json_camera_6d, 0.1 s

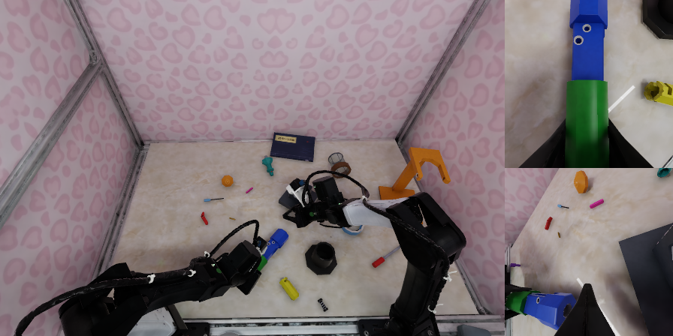R 118 166 933, -74 23 63, 61 -16 77, 0. L -5 319 836, 36 26 89, 76 47 -45, 44. Camera 871, 0 -63 -78
{"right": {"position": [0.118, 0.166, 0.933], "rotation": [-0.284, -0.959, 0.025, 0.614, -0.161, 0.773], "gripper": 0.000}, "left": {"position": [-0.005, 0.319, 0.836], "rotation": [0.542, -0.840, 0.027, 0.757, 0.474, -0.449], "gripper": 0.044}}

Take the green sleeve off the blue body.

{"right": {"position": [0.118, 0.166, 0.933], "rotation": [-0.283, -0.959, 0.033, 0.616, -0.155, 0.772], "gripper": 0.000}, "left": {"position": [-0.017, 0.314, 0.841], "rotation": [0.503, -0.863, 0.054, 0.809, 0.448, -0.381], "gripper": 0.000}}
